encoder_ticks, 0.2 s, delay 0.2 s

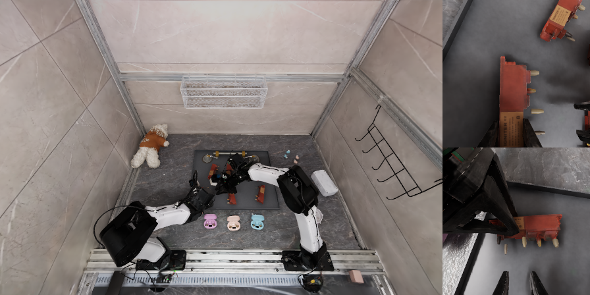R joints 39 123 82 -26 -44 -56, 299 74 55, -20 72 -66, 97 24 -4, 22. L joints -42 82 28 -2 -20 -58, 266 142 34, 62 -10 -78, 27 -91 32, 23. Camera -121 62 902, 64 0 -77, 0 -100 1
2489,3453,2981,1758,1548,1414,22,1572,2981,2364,2029,1817,1387,23

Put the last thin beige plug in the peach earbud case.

2509,3498,3035,1759,1535,1413,22,1572,2981,2364,2029,1817,1387,18
